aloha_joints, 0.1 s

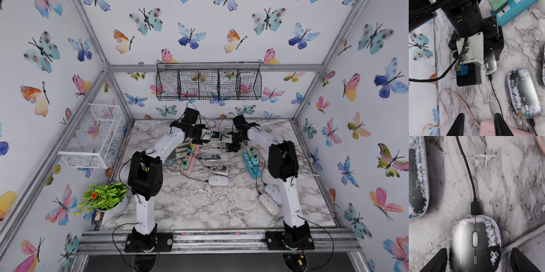R joints 19 139 114 -46 -18 -67, 495 -80 34, 20 41 -89, 98 -7 19, 69. L joints -23 116 100 -37 27 78, 452 37 174, 32 -62 -72, -84 16 -52, 31. Camera -107 69 884, 63 -1 -78, -1 -100 0
[-0.396, 2.024, 1.752, -0.648, 0.463, 1.355, 0.33, 0.332, 2.420, 1.993, -0.809, -0.314, -1.163, 0.73]

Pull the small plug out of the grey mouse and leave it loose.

[-0.395, 2.031, 1.758, -0.649, 0.462, 1.355, 0.31, 0.334, 2.434, 1.973, -0.791, -0.297, -1.160, 0.74]
